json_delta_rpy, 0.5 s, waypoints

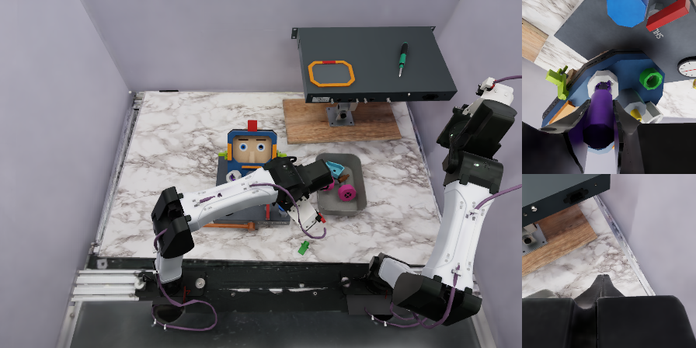R 303 -442 358, 84 -41 -36, -44 -90 0, 0. L 237 -11 190, 40 -4 -92, -61 73 -30, 22. Camera -164 42 956, 49 -1 -87, -1 -100 1

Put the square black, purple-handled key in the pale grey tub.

{"right": {"position": {"x": 0.6, "y": -0.1, "z": -0.8}, "rotation": {"roll": 0.0, "pitch": 0.0, "yaw": 0.3}}, "left": {"position": {"x": -8.0, "y": -3.9, "z": 6.0}, "rotation": {"roll": -0.4, "pitch": 0.2, "yaw": -0.6}, "grip": 0.10}}
